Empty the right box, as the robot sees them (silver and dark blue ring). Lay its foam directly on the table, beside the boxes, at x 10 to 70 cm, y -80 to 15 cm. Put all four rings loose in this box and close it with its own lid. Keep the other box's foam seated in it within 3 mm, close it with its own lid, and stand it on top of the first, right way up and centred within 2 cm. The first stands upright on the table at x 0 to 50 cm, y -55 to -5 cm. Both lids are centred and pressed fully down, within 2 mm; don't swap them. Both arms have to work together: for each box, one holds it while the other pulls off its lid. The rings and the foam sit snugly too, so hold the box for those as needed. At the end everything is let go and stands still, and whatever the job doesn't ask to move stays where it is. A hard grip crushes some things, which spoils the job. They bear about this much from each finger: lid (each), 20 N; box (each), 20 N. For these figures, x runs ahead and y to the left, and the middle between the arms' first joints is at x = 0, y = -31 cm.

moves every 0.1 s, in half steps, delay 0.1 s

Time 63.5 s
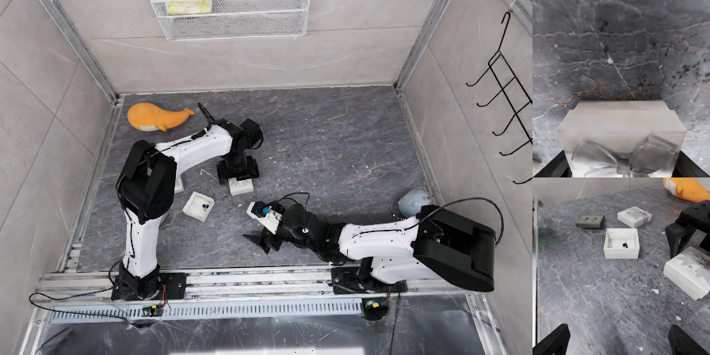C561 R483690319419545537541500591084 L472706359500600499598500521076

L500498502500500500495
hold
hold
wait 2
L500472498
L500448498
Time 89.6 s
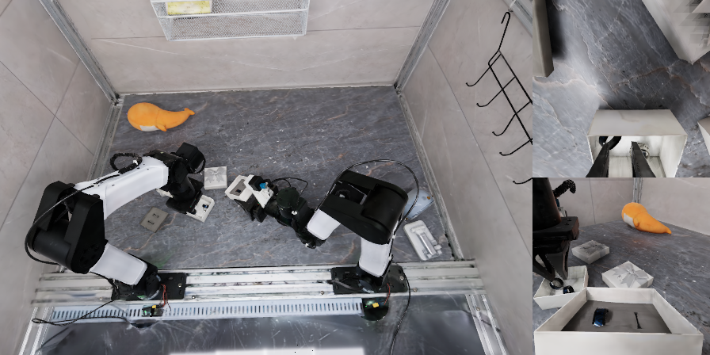C561 R476691344420523556557499582069 L437704337500600500541500591020

L502454500
L515410505493504487500
L529372511486508475500
L559358515478516458500
L580370506465524449500
L608416497457528449500
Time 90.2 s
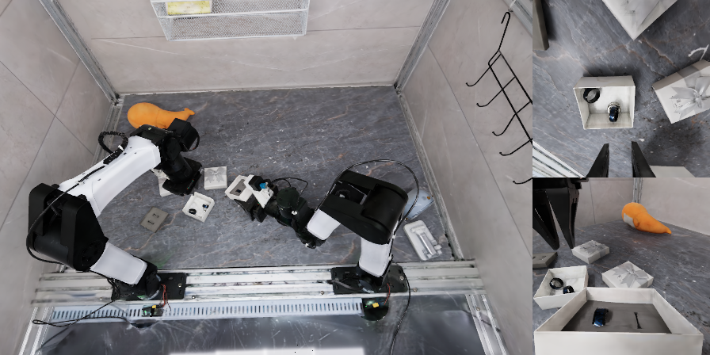C561 R476691344420523556557499582069 L443685344513599498543496590020

L626448494455528449500
L622470493462524454500
L616474495469522458500
L591474495478516466500
L571474497483512471500
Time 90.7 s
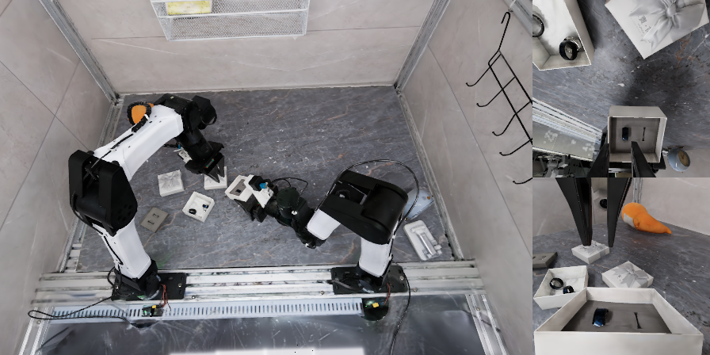C561 R476691344420523556557499582069 L463680349535590475554502584020

L545476491489508480500
L526478488492506485500
L515480486494504491500
L512482489496504493500
L512484489496504493500
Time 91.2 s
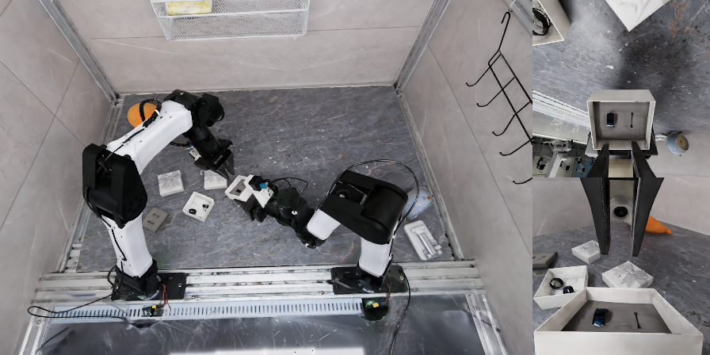C561 R476691344420523556557499582069 L469679349541586470556502583020

L510484491497504495500
L508486492497504495500
L507492494
L503498495
hold
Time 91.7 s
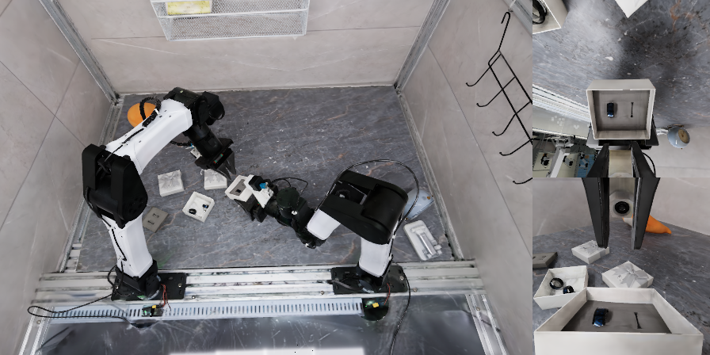C561 R476691344420523556557499582069 L470676348543584468558501582020

hold
hold
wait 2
L497514488502498500500
L496526474
L503538470
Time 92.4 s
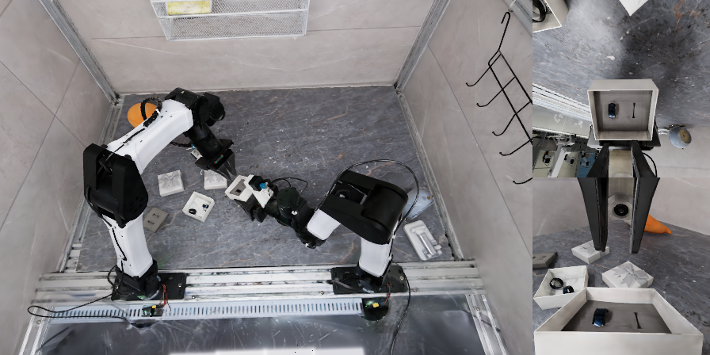C561 R476691344420523556557499582069 L470678347543584466558503581020

L516532480508498498500
L525522494513496495500
L524520498513494495500
L518514500511494495500
L515508501509494496500
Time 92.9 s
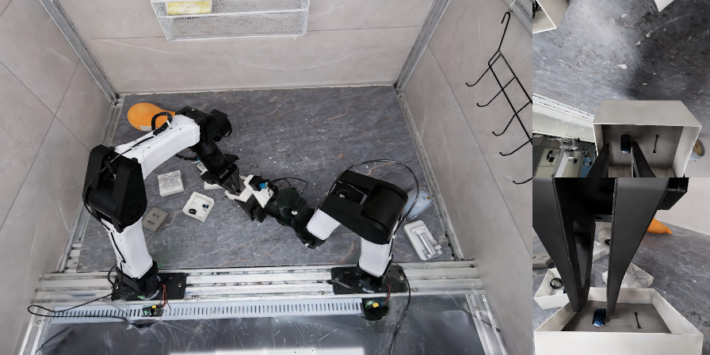C561 R476691344420523555557499582069 L473687342541584464560505580020

L509500504507494496500
L505494505507494496500
R497496503 L503492503507494496500
R497496503 L502492501505494497500
R496496501 L502492500505496497500
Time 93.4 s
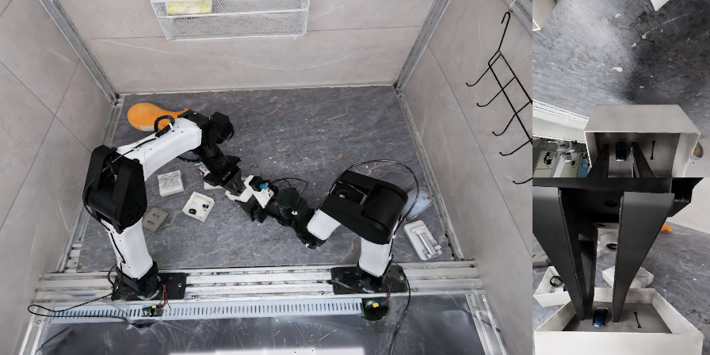C561 R476692344420524555557499582069 L474688342542584466559503581020

R496496501 L502492500506496499500
R497496503 L502492500
R499496502 L502494501
L499498502
hold
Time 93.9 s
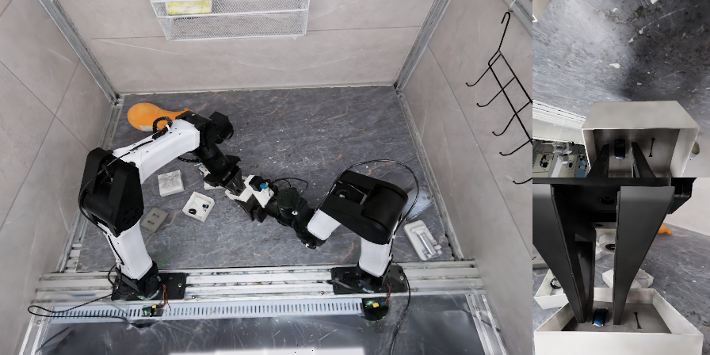C561 R476691344420523555557499582069 L474687342544584469557501582020

hold
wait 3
L498500500500500500494
L498500499500500500494
L498500499500500500490
L500502498498500500492
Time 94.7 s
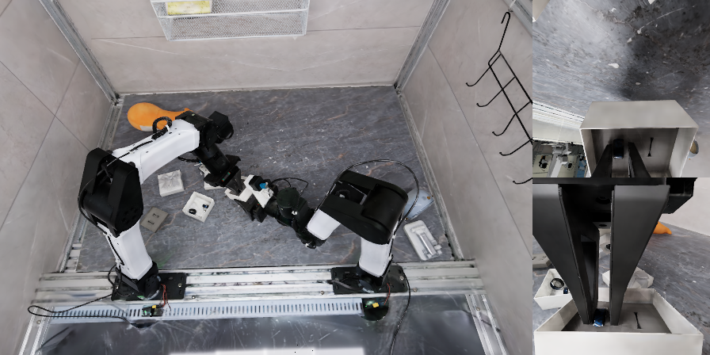C561 R476691344420523555557499582069 L474687342544584469557500582012

L500502498498500500494
L500500500498502500495
L500502500498500500495
L500500500498500500495
L493490504498500500504
L486480510
L480470513
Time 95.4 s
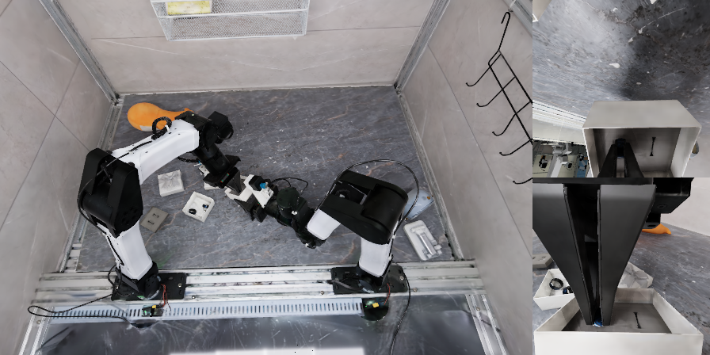C561 R476691345420523556557499582069 L474687342544584469557500582007

R502504500 L477464516
R503508497 L468450520
R503508497 L458438522
R503506497 L420458511509494522500
R504508499 L387488492519488545500
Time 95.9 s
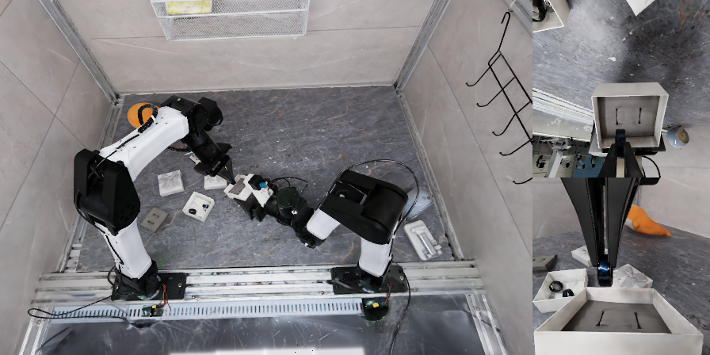C561 R476690345420522556557499582069 L469677347545585472555498583007

R504508499 L366524475527482561500
R503506497 L358538474537478569500
R503506497 L381564494538478563500
R501506498 L405586517536480555500
R502504500 L438582531530484540500
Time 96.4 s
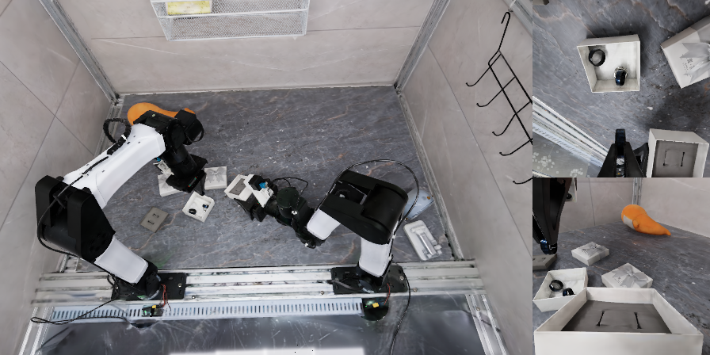C561 R476691345420522556557499582069 L446683338515598486547505588007

L459566536527488528500
L480532538527492516500
L492510535521496509500
L498498527517498504500
L499496521513498503500
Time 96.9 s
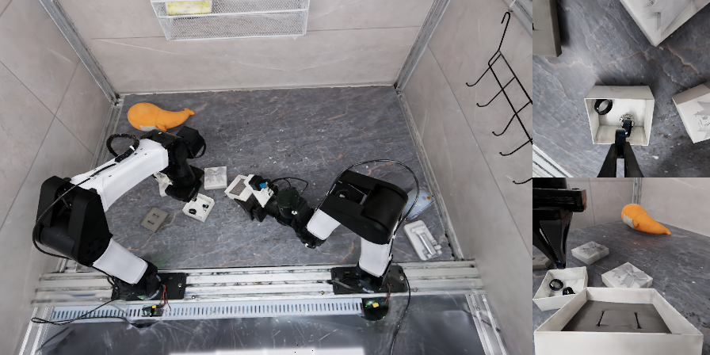C561 R476691345420523556557499582069 L439694340501600495542504591007

L500496516511498503500
L499496513509498502500
L498498509507498502500
L498498507
hold
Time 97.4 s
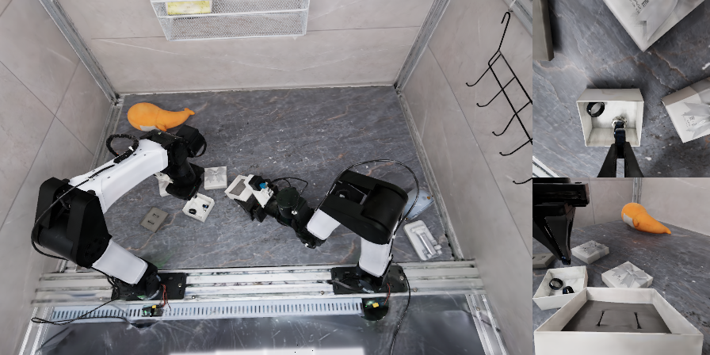C561 R476691345420523556557499582069 L439693342500600500541500591007

hold
hold
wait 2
R496510501492500492509 L501522498498502499509
R493522506485500481500 L501544498
R488530509479502472500 L501556498
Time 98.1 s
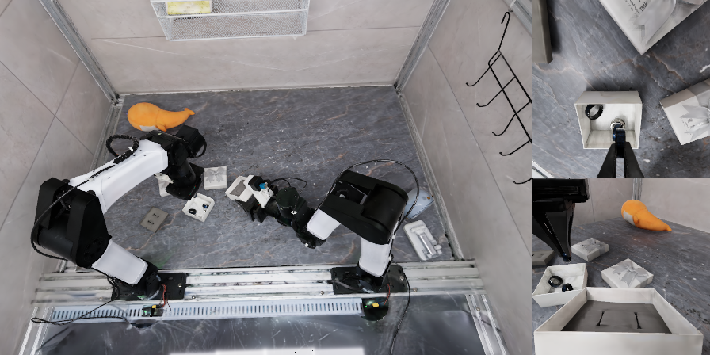C561 R476693344421527555557499582069 L439694342500600500541500591008

R483530514476502469500 L505558503
R490546511482502476500 L506550509
R499564506488502482500 L507542511
R504564501491502488500 L506526509
R501554504496502493500 L506516507
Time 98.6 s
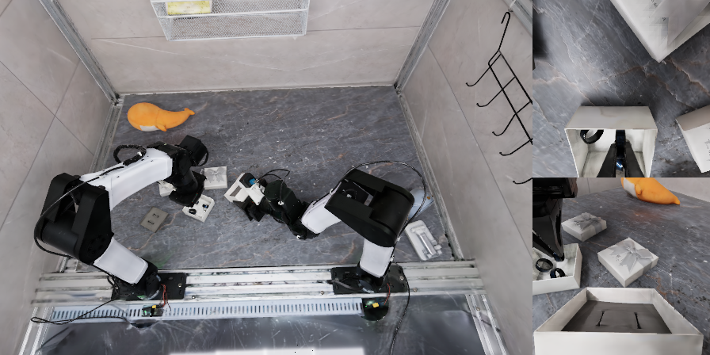C561 R475701346426543552557499582069 L439703341500600500541500591008

R499522504 L505512503
R502516501 L502512501
R508520498 L501512498496502501514
R512526497 L501510498496502501513
R511530495 L501478498496502501507
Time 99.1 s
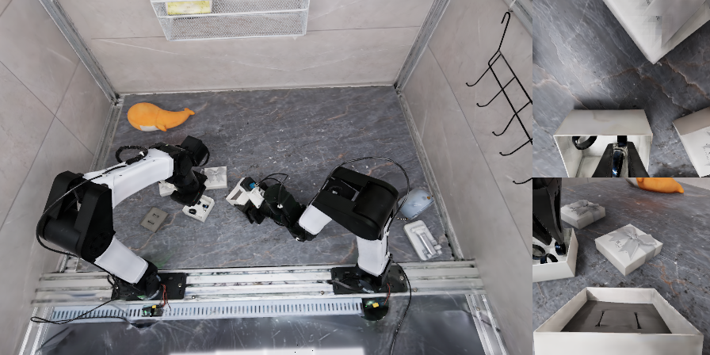C561 R475704346426543552557499582069 L439704342500600501541499591017

R513536495 L501450498
R513534495495502495500 L487422507498514500500
R513534495494502493500 L474404519500528498500
R511534495494502491517 L451422526498554499540
R511534493492502492517 L431448531498572499540
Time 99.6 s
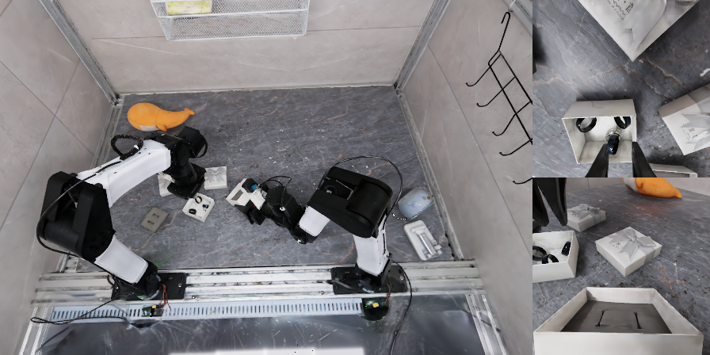C561 R475705346425540553557499582072 L438695346500600501547499588030

R509530496494502491511 L427474530496588501540
R508520498495502495500 L430488533496600501535
R525508486 L441496539498604499525
R543494473 L446498540500604498508
R569460455 L448510541500582498500
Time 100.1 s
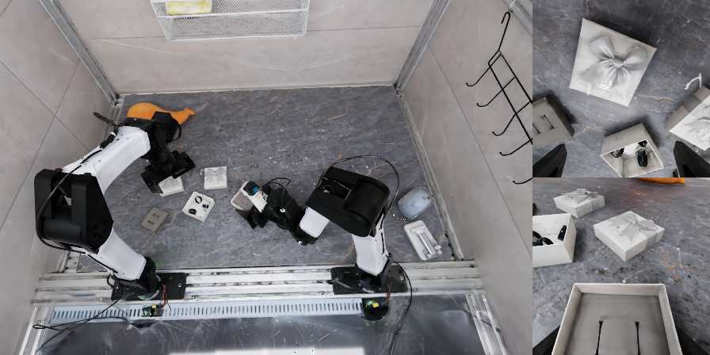C561 R478709344427544552557500582083 L423693353500600499583501556094

R587432442 L447522546501558498500
R592402465503506503500 L458530541503536497500
R592390490503512503500 L470530538506522499500
R601430535500528498500 L487514530508514498500
R612480557491540490500 L495504522508508498500
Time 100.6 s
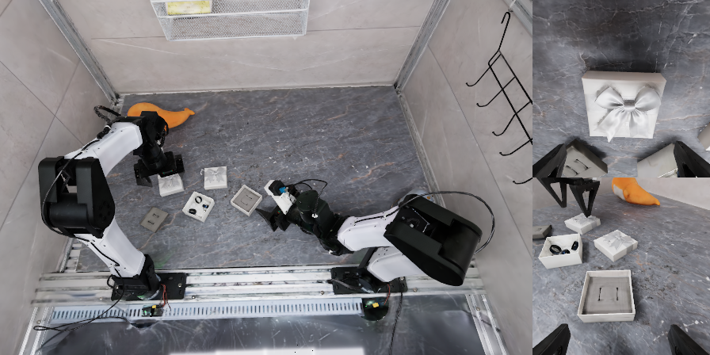C561 R495689339428537558563500578083 L415699358500600496595501531094

R604528565484540483500 L497498515506504499500
R591532562484536485500 L497498511
R564504551495528495500 L496496509
R541484544502520500500 L496496509
R517476529505510503500 L498496507
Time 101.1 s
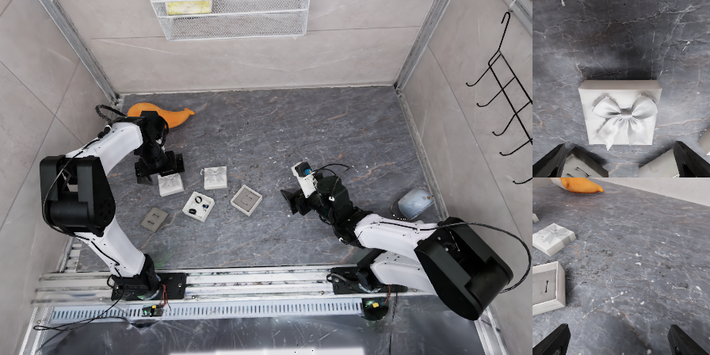C561 R515692350448547571581500559083 L414699359500600498596501528094

R503474522507506502500 L499496506
R497474515507502502500 L499496506
R495474514507500502500 L501498504
R493472514507500504500 L501498504
R493472514507500504500 L501498504
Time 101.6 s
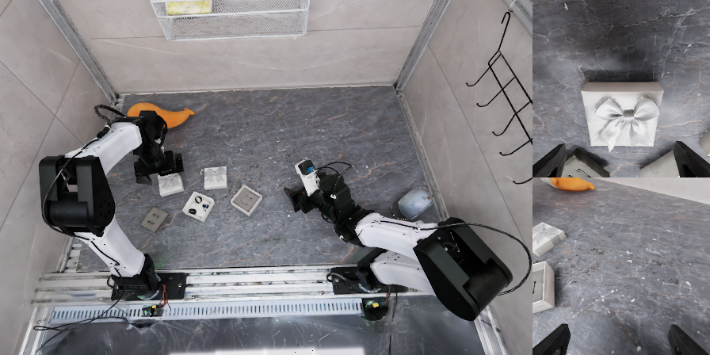C561 R517692352450548572582500557083 L414699360500600498596501528094

R495474512507500504500 L501498504
R498482509 L500498502
R499488504
R499490502
R496492501
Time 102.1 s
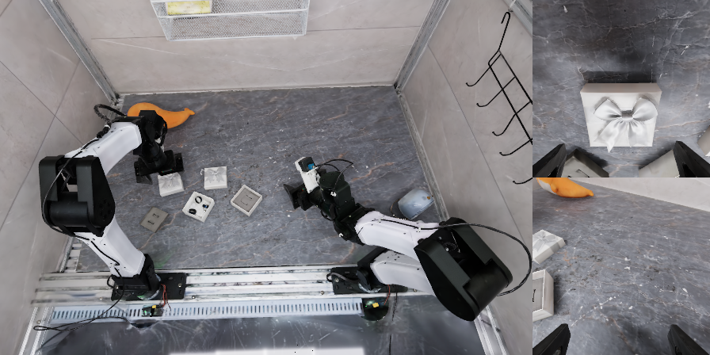C561 R517690353450546574583500556083 L414699360500600499596500528094

R498492500
R498494500
R498496500
hold
hold
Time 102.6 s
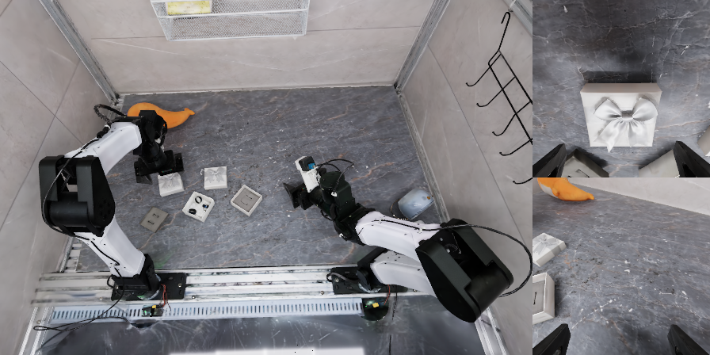C561 R517689353450544574583500556083 L414699360500600499596500528094

hold
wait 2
L501518504
L499538506502502500500
L499552504
L499562496
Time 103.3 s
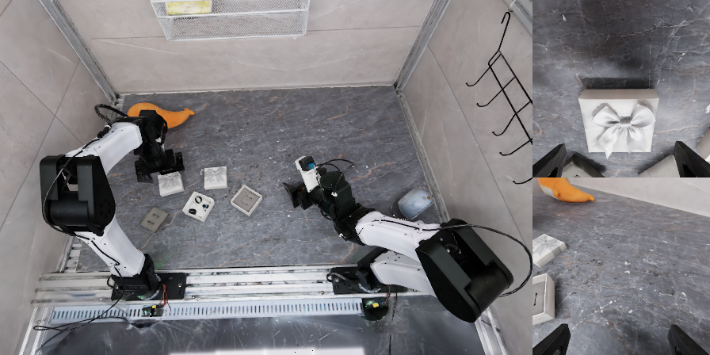C561 R516688354449544574583500556083 L414701361500600501596499528094

L501554494496502499495
L501544496498502500495
L501530496498500500495
L500522492498500500495
L500516490496500501495
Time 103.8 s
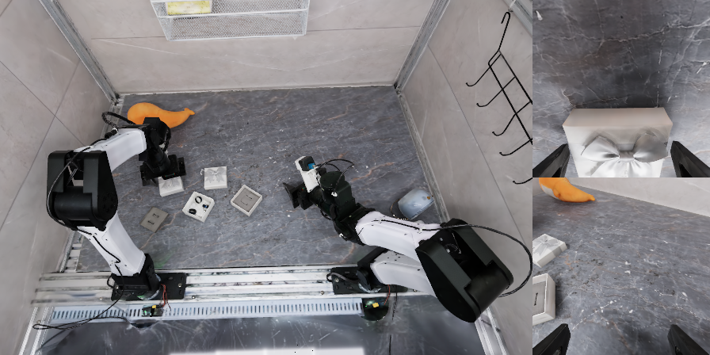C561 R516688353449544574583500556083 L414707362501600501596499528087

L501516487496500499495
L501514485494500499495
L501514485494500499495
L501512485494500499495
L500508490496500501495
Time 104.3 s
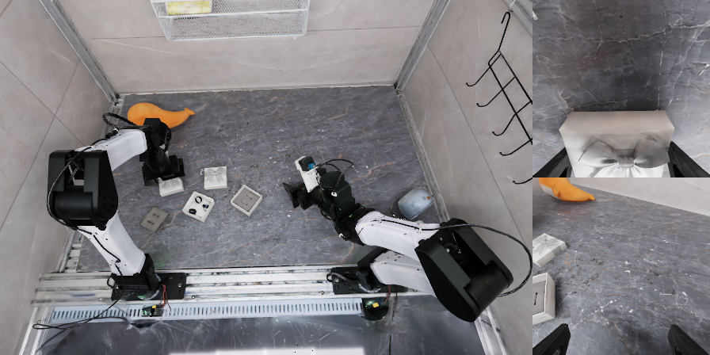C561 R516689353449544574583500556083 L414709362501600500596499528078

L501504494498500500495
L500502498500500500495
hold
hold
hold
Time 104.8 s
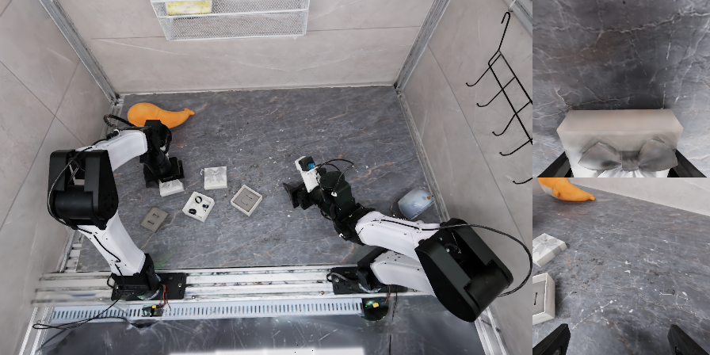C561 R516689353449544574583500556083 L414709361501600499596500528073

hold
L500474500
L500450500
L509410487500508500500
L518374481502514500500
L544384442506538499500
L567416402504560499500
L581456365498576500500
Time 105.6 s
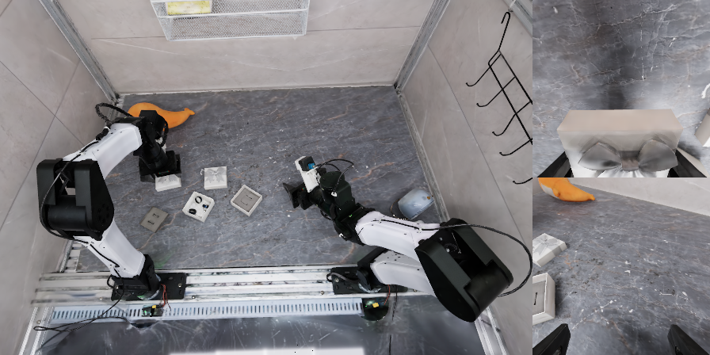C561 R516689353449544574583500556083 L417696357501600501598499519073

L581480357494582501500
L568484381496574501500
L559482402500564500500
L542482428502548500500
L532484443502538500500
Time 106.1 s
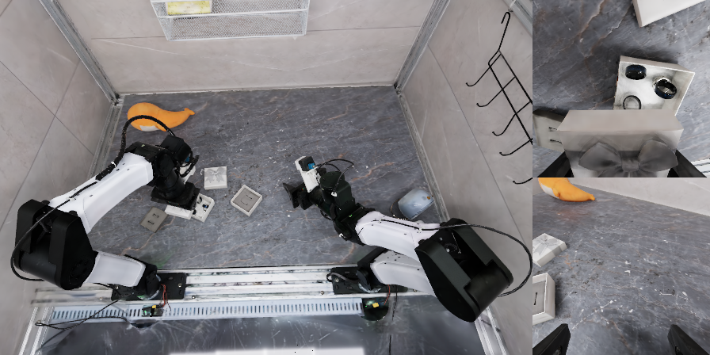C561 R516689353449544574583500556083 L433693333500600498596499470073

L516486465502522500500
L508486482502512500500
L500488492
L501488494
L501488494
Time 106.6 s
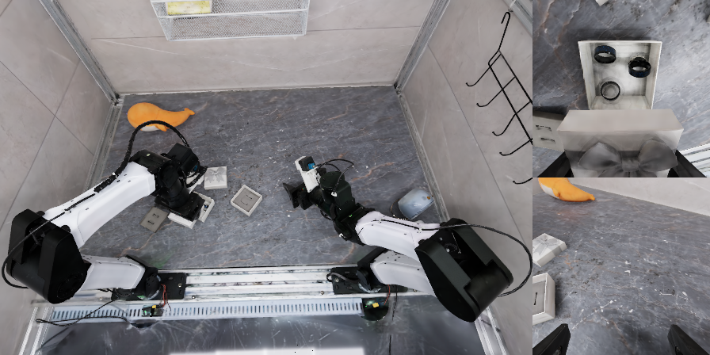C561 R516689353449544574583500556083 L436693328500600498591499459073

L501488494
L501490494
L500492498
L500496500
hold
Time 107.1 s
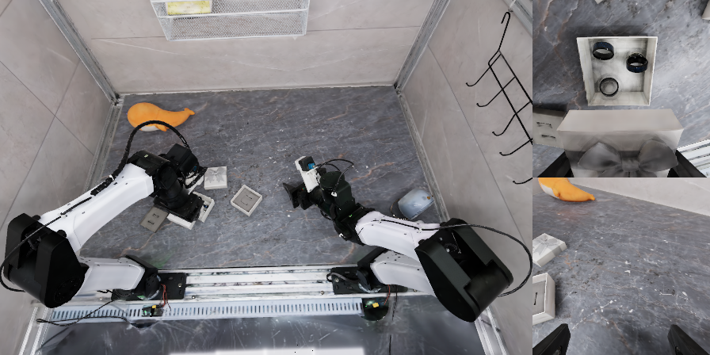C561 R516689353449544574583500556083 L436691327501600499591499458073

L501498504
L501498504
L501498504
L501498504
L501498504
L501498504
L501498504
L501498504
L502502526505498486500
L503508549510498473500
L507518562514498464500
L515526562515500461500
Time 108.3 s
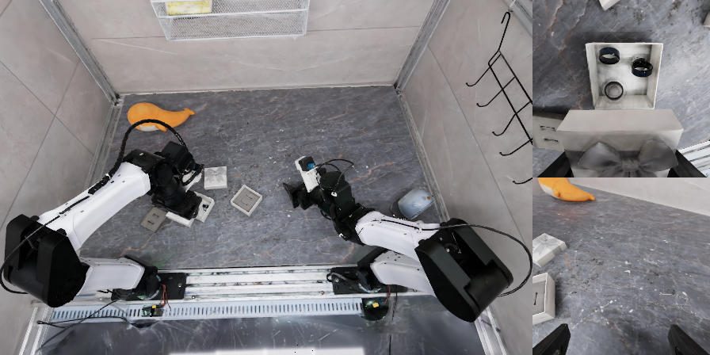C561 R516689353449544574583500556083 L434691330506600501592495460073

L522540540511506471500
L526550523506508480500
L523548511501506487500
L518542508500504492500
L514528507501502494500
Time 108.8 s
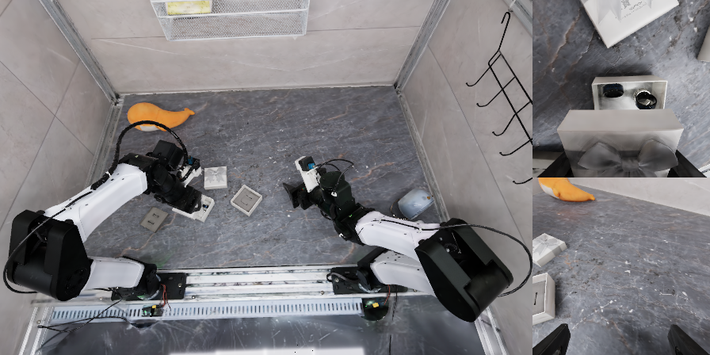C561 R516689353449544574583500556083 L436697336518598506590486459073

L511520503501500494500
L508516500
L507518494497500495500
L507516494495500495500
L506516492495500495500
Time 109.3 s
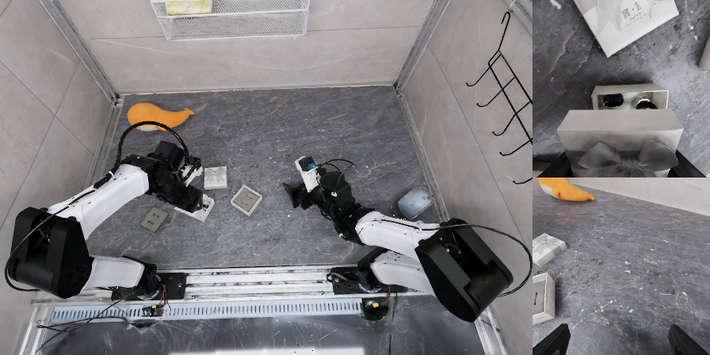C561 R516689353449544574583500556083 L437698338519598508590486458073

L505514495
L503508495
hold
hold
hold
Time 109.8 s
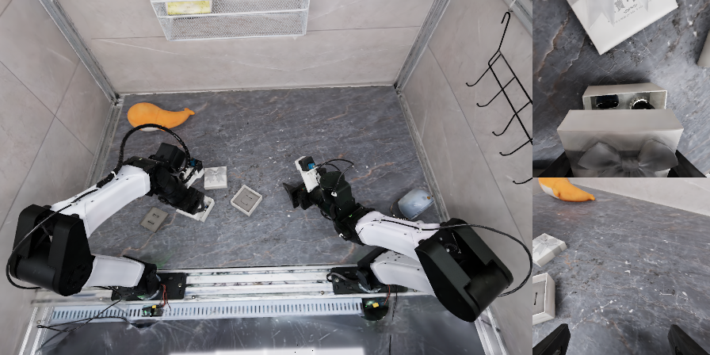C561 R516689353449544574583500556083 L437700337521598506589483458073

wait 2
L504502501
L509502504
L514502507
L517500510
L519496512
L520494516
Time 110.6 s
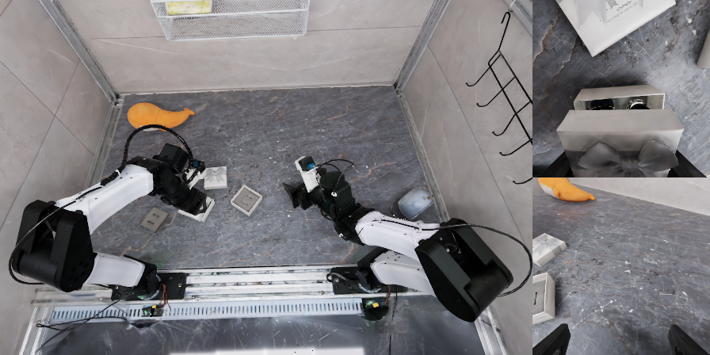C561 R516689353449544574583500556083 L439701336521598505589483458073

L520498514501498506500
L515502513498498511500
L511504510497498515500
L506508507496496517500
L501508504494496520500
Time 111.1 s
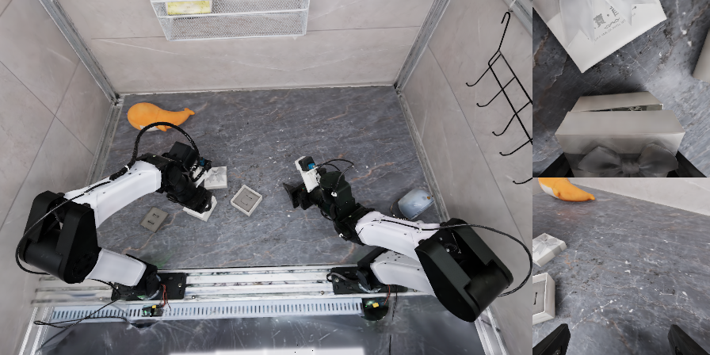C561 R516689353449544574583500556083 L442702338517599504589487457073

L498506507495496522500
L495510503493496522500
L495512503495496524500
L495516503496496519500
L494520501496496519500
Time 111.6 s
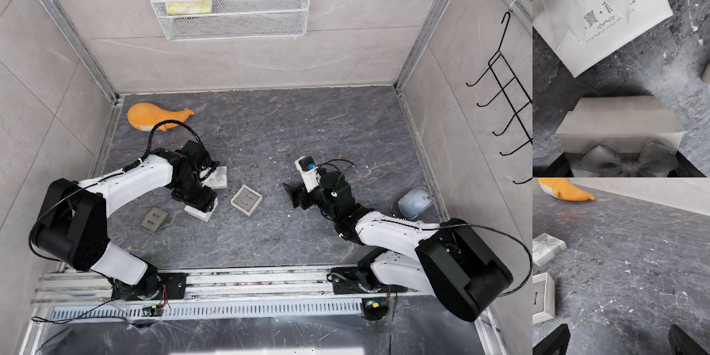C561 R516689353449544574583500556083 L443704338506600499590494456073

L491514506501494512500
L490512509502494508500
L490510509501494506500
L489510507502494508500
L491510504502494508500
L491510504501494506500
L489510505501494506500
L489510505501496506500
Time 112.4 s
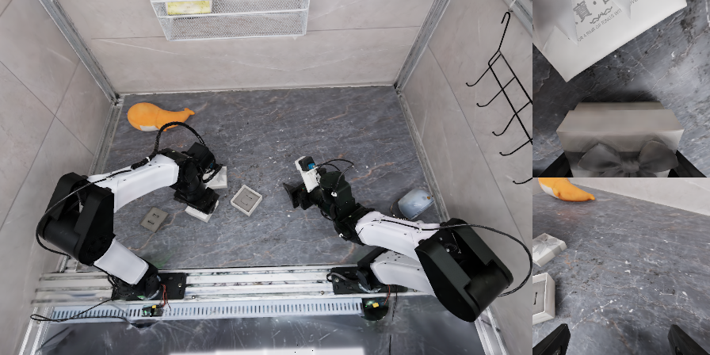C561 R516689353449544574583500556083 L443706338503600498590497457073

L491510504501496506500
L491510504501496506500
L491510504501496506500
L491510504501498506500
L491508504501498506500
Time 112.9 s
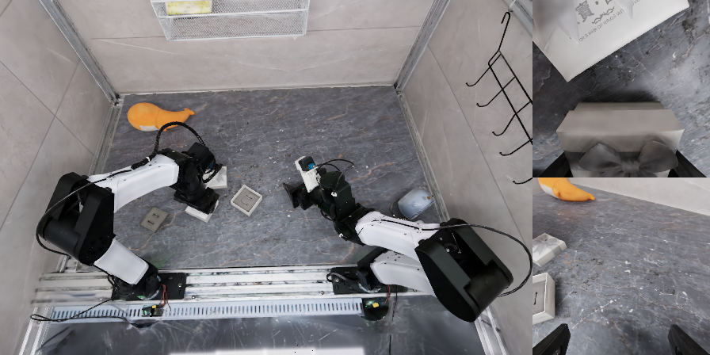C561 R516689353449544574583500556083 L443706338502600498591497458073

L491510504501498506500
L491508504501498506500
L497496503501498506500
L502484500501500506500
L502484500501500506500
L501486504
L501486504
L501486504
L501486504500500502513
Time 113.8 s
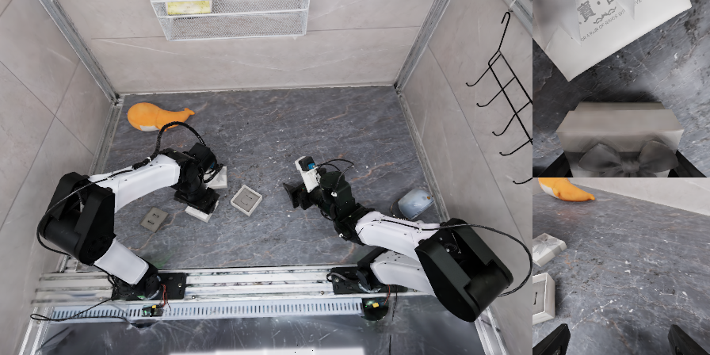C561 R516689353449544574583500556083 L443706338501600498591499458073

L501486504500500502513
L501486504500500502508
L500490498
L499494496
L499498496
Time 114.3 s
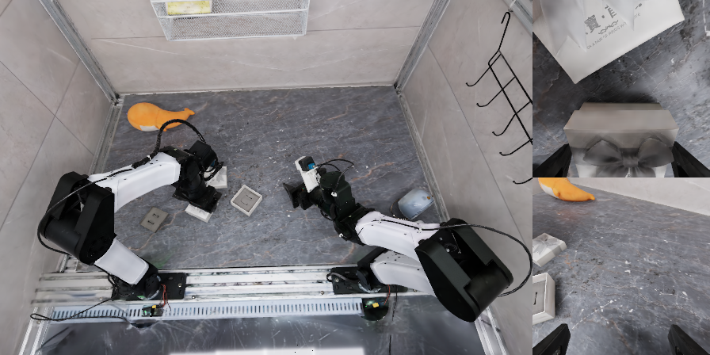C561 R516689353449544574583500556083 L443704339500600499591500458085

L500468500
L500438502
L511420536502478500500
L515416564502458500500
L522448591500432500509
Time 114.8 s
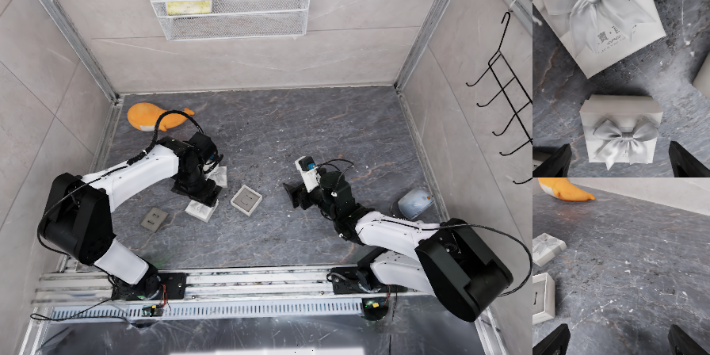C561 R516689353449544574583500556083 L445695343500600500592500462085

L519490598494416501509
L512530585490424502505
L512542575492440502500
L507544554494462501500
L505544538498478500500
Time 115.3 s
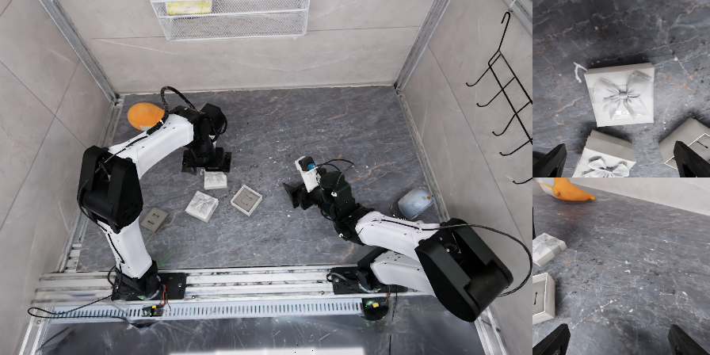C561 R516689353449544574583500556083 L451694362500600500600500501094

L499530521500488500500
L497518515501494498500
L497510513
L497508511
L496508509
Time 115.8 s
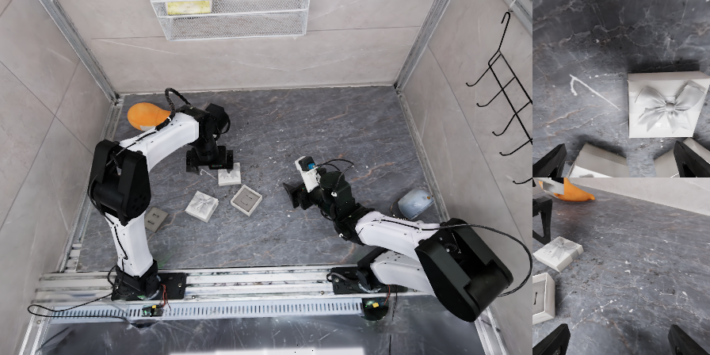C561 R516689353449544574583500556083 L452698364499600499600501506094

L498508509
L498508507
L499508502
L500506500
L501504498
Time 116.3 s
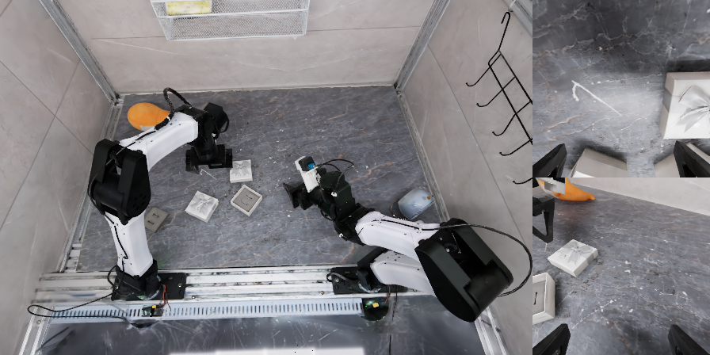C561 R516689353449544574583500556083 L451698366500600500600500508094

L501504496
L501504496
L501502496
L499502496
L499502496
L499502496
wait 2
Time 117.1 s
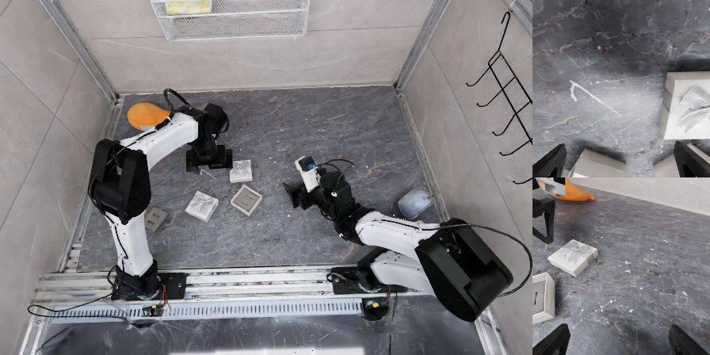C561 R516689353449544574583500556084 L451699366500600499600500508094

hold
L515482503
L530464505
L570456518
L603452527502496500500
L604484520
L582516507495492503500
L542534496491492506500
